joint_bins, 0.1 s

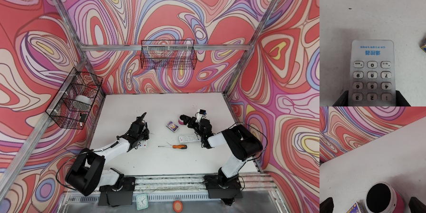R joints 20 99 26 58 -2 34, 397 -157 110, 90 35 -24, 17 -81 -55, 89. L joints -29 75 31 -3 -6 -25, 303 160 77, 64 -22 -74, -8 -97 22, 50. Camera -141 57 891, 64 -1 -77, -2 -100 -1

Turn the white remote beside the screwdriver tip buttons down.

133 127 128 131 129 137 255 130 129 127 136 133 122 26
